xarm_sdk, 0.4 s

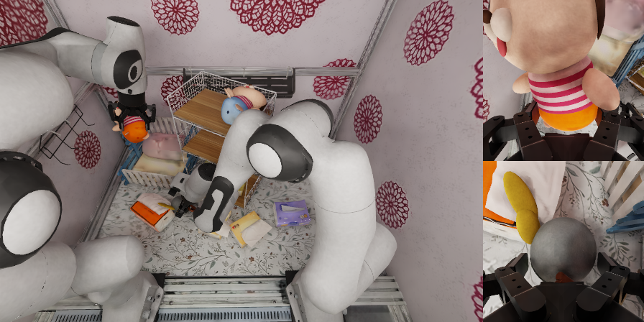R 321 186 51, 14 44 -88, 95 -32 -1, 85. L 437 305 384, -5 26 -96, 26 -93 -26, 63. Camera -140 -48 878, 65 -2 -76, -2 -100 1
right.set_servo_cartesian([320.5, 185.8, 50.9, -179.5, -27.8, 70.9])
right.set_gripper_position(847)
left.set_servo_cartesian([437.4, 305.3, 383.9, -164.6, -1.4, 15.0])
left.set_gripper_position(634)

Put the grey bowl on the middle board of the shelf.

right.set_servo_cartesian([327.9, 201.2, 39.1, -179.9, -29.9, 70.6])
right.set_gripper_position(850)
left.set_servo_cartesian([414.0, 233.7, 512.8, -151.9, -9.2, -7.5])
left.set_gripper_position(237)
